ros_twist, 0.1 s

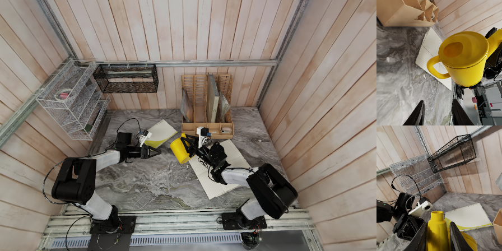R 320 -39 235, 67 74 12, 71 -58 -41, 30. L 307 104 127, 10 -96 -27, -46 -28 84, 38. Camera -133 -50 879, 64 -1 -77, -3 -100 -1

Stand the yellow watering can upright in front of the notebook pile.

right_twist: {linear: {x: -0.016, y: 0.006, z: -0.012}, angular: {x: 0.03, y: 0.00, z: 0.06}}
right_gripper: {position: 0.000}
left_twist: {linear: {x: -0.008, y: -0.007, z: 0.006}, angular: {x: -0.12, y: 0.13, z: 0.04}}
left_gripper: {position: 0.039}
